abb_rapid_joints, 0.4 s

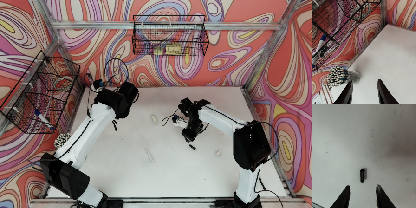R joints 30 113 88 -66 -1 -20, 312 -118 73, -3 0 -100, 77 -64 -2, 39. L joints -26 90 96 -84 -57 -52, 323 307 303, 44 71 -54, 65 -67 -35, 39. Camera -119 56 880, 63 0 -78, 0 -100 0
T_ROB_R: MoveAbsJ [30.3,112.7,87.7,-66.3,-1.0,-19.8], vmax, fine, tool0;
T_ROB_R: g_MoveTo 39.1;
T_ROB_L: MoveAbsJ [-26.2,90.1,95.7,-84.1,-57.3,-51.9], vmax, fine, tool0;
T_ROB_L: g_MoveTo 38.5;

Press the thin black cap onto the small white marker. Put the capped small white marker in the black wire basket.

T_ROB_R: MoveAbsJ [31.8,119.0,91.7,-74.9,3.1,-17.3], vmax, fine, tool0;
T_ROB_R: g_MoveTo 40.0;
T_ROB_L: MoveAbsJ [-40.0,89.4,83.1,-75.4,-42.2,-65.8], vmax, fine, tool0;
T_ROB_L: g_MoveTo 38.6;
